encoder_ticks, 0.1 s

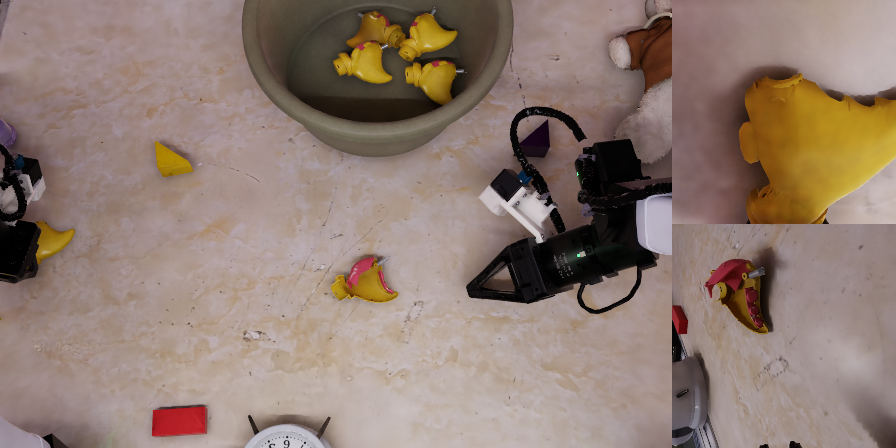R joints 7 105 50 -37 -55 -17, 251 -132 48, -13 81 -57, 33 -51 -79, 11. L joints 24 106 63 -46 0 35, 286 434 13, -1 0 -100, -18 -98 1, 22. Camera -7 -1 850, 39 4 -92, 2 -100 -4
2133,3242,2612,1632,1423,1856,11,2325,3255,2760,1527,2043,2441,22

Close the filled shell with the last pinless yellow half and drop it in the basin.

2133,3242,2612,1632,1423,1856,10,2321,3253,2760,1520,2040,2437,16
